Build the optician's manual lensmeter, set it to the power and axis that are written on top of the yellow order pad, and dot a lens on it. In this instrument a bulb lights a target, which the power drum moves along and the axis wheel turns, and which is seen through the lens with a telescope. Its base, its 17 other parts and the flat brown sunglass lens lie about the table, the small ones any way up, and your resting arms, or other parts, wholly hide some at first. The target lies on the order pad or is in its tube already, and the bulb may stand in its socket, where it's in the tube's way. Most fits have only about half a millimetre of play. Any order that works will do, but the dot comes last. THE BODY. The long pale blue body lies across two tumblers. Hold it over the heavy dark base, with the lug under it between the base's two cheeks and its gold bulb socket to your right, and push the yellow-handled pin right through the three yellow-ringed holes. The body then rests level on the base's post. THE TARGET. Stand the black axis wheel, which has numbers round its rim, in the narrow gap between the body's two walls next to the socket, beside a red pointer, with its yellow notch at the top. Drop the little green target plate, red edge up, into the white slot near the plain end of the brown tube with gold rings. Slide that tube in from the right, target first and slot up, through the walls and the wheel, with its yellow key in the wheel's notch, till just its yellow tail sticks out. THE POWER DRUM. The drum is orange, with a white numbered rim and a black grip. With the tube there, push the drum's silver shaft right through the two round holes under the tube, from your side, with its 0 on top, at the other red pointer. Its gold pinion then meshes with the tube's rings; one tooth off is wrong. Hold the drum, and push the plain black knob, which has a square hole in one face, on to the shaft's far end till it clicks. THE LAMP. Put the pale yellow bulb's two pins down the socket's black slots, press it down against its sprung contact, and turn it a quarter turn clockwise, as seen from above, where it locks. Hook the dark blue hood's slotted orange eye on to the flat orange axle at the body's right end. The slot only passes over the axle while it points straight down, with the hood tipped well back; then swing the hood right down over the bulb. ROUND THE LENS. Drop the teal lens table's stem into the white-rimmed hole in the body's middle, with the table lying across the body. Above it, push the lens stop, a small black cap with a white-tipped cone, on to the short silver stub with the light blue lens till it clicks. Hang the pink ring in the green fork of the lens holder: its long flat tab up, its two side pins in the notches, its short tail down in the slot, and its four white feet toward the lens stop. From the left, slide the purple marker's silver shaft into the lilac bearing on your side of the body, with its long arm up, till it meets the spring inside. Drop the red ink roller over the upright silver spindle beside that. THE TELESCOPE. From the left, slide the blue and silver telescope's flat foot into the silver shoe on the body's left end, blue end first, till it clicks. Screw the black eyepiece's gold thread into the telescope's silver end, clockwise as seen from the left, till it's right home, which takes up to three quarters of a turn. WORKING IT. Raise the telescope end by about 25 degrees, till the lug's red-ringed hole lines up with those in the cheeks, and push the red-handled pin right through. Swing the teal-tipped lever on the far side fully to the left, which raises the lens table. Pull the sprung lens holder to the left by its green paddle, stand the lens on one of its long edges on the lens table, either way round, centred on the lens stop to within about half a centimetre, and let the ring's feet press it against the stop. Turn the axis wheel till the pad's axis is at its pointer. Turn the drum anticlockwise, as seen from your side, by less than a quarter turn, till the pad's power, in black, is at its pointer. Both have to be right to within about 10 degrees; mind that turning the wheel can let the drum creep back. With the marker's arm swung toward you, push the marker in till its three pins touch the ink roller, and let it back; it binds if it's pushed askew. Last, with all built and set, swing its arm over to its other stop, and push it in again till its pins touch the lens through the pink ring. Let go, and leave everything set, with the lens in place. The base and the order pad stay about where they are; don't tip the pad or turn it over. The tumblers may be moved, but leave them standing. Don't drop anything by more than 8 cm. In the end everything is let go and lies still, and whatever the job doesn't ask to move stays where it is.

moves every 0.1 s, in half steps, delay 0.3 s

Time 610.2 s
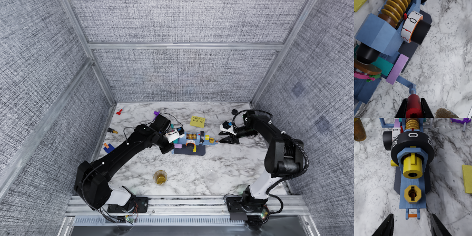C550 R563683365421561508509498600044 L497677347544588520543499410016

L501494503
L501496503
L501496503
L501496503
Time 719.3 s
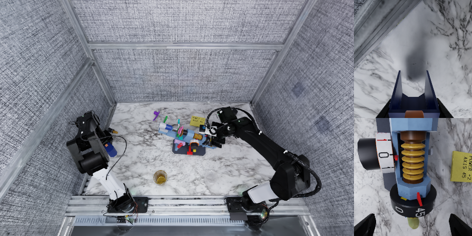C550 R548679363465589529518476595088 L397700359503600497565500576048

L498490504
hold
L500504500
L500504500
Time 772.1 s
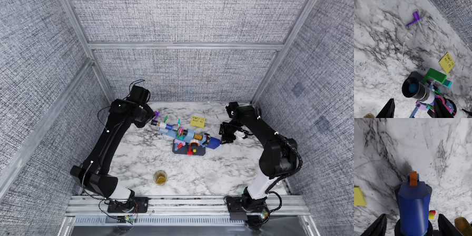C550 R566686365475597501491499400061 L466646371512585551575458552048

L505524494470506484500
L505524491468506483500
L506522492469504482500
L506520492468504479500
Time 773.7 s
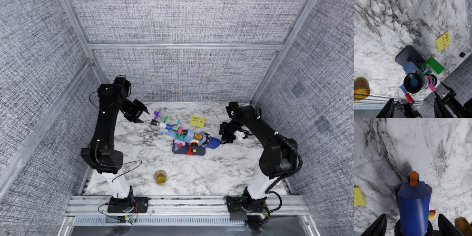C550 R566686365475597501491499400061 L462646372545587522557454568048

L506510497494502499500
hold
hold
hold
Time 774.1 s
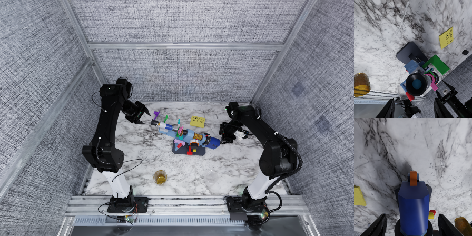C550 R566686365475597501491499400061 L463649371547587516556457570048

hold
L497498501
hold
hold
L497498501
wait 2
L492500503492492480508
L492502503492492480508
L495502502493494483500
L503504499494498490500
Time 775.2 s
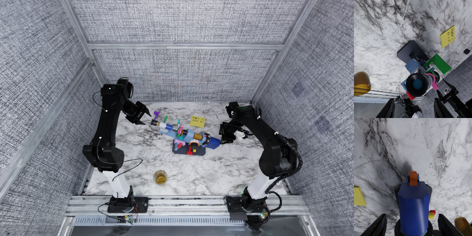C550 R566686365475597501491499400061 L464649371548587515557457570050

L507504499497500494500
L505506498496500495500
L505506498
L503506499
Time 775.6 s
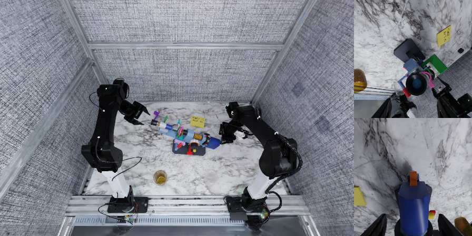C550 R566686365475597501491499400061 L462649372553584515551454573056

L503504499
L502504501
hold
hold
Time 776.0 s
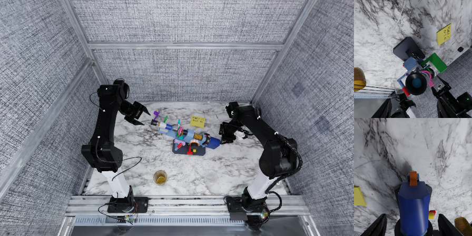C550 R566686365475597501491499400061 L463649371554583514551454573056

hold
hold
hold
L505506503501500489500
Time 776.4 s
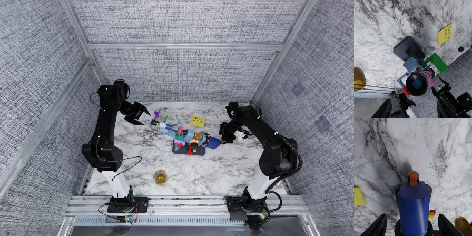C550 R566686365475597501491499400061 L463649371554583514551455573056

L509512505501502480500
L512512506501502476500
L513498509507500474500
L512490511508500475500
L512488506508500477500
L512486506504498479500
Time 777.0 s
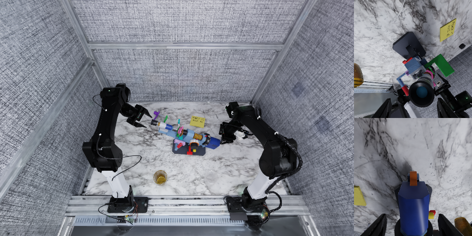C550 R566686365475597501491499400061 L465654371561579509547455576056

L513488505501498480500
L512490504495496479500
L511496506491494479500
L511502506485492476500
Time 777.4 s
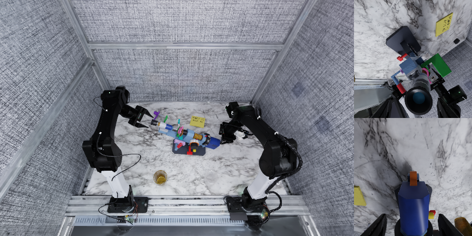C550 R566686365475597501491499400061 L467655372568573508542452577056

L511508506481492476500
L509504505487494482500
L509500505487492482500
L510500503485492481500
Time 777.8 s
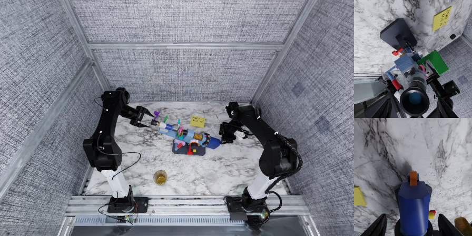C550 R566686365475597501491499400061 L468656372574566506536453581056

L507498504489494483500
L503498504493496487500
L501496503497496492500
L500494500498496495500
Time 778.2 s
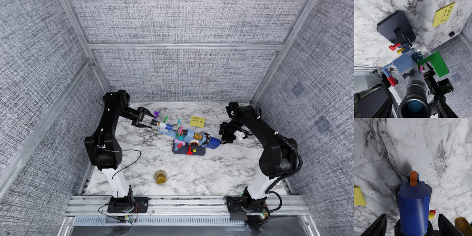C550 R566686365475597501491499400061 L470657373579561504530456585056

L497494501
L498492499
L498492499
L500494500
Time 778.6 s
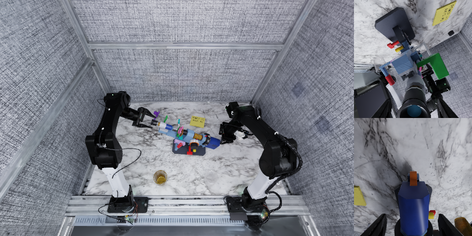C550 R566686365475597501491499400061 L470658373581559503528458586056

L501494498
L499496497
L499496497
L499496497
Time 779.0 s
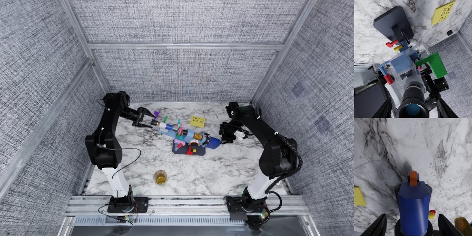C550 R566686365475597501491499400061 L470657373582558504526458587056

L501496498
L501496498
L501496498502502501495
L501496498502502501495
L501496498502502501494
L501496498500500500494
L501496498502500501494
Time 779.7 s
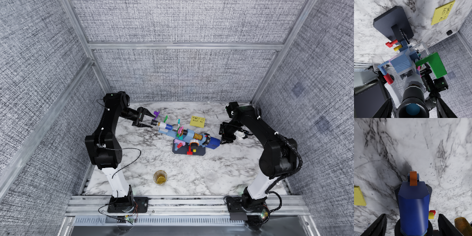C550 R566686365475597501491499400061 L470657373582558504526458587053

L500496500502500501494
L500498500500500500494
L500500500500500500494
L500500500500500500494
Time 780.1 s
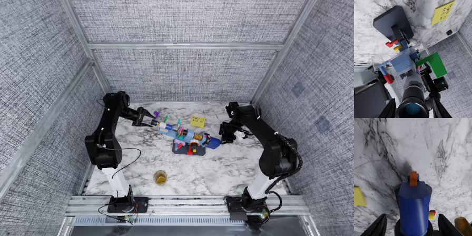C550 R566686365475597501491499400061 L470657373582558504526457587044

L500500500500500500494
L500500500500500500494
L500500500500500500494
L500500500500500500495
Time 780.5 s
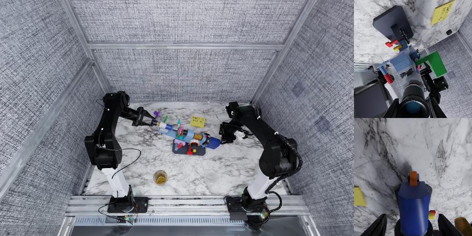C550 R566686365475597501491499400061 L470657373582558504526457587036

L500500500500500500495
L501500503523512499507
L503500504549522496500
L505500503571532494500
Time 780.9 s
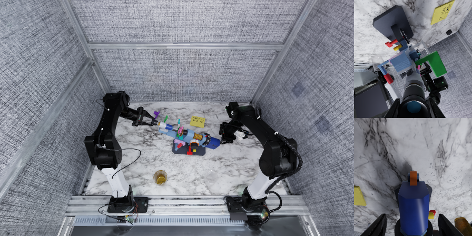C550 R566686365475597501491499400061 L470657373582558504526457587034

L504500505582536493500
L506500510588538492500
L507500513591540491500
L507500513593540490500
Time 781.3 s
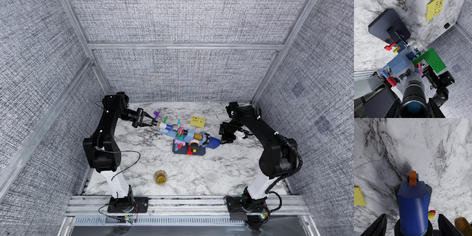C550 R566686365475597501491499400061 L470657372583555508533441574034

L508498511595540491500
L506498510597540492500
L507498508597542492500
L507496508597542492500
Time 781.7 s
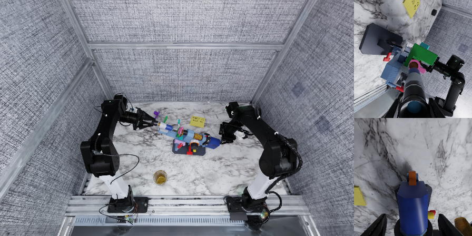C550 R566686365475597501491499400061 L471656373587548513540417538034

L506498505597542492500
L503500506596540489500
L503504506593540486500
L504506505592540485500
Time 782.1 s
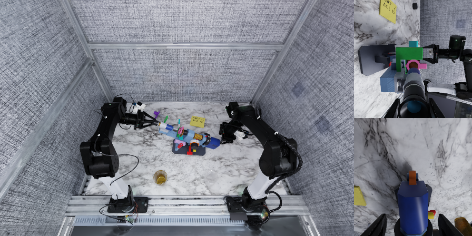C550 R566686365475597501491499400061 L472655373591539514541409492034

L504504505591540486500
L504500505568528490500
L503500504545518492500
L502500501523508494500
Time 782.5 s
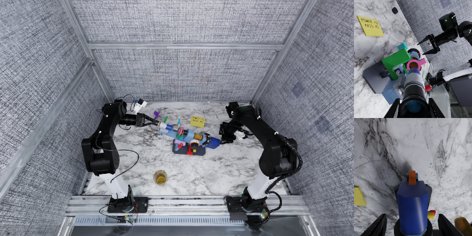C550 R566686365475597501491499400061 L472655373595530511531421447034

L500502504512504495500
L500504509505502494500
L500504509504502493500
L500504509
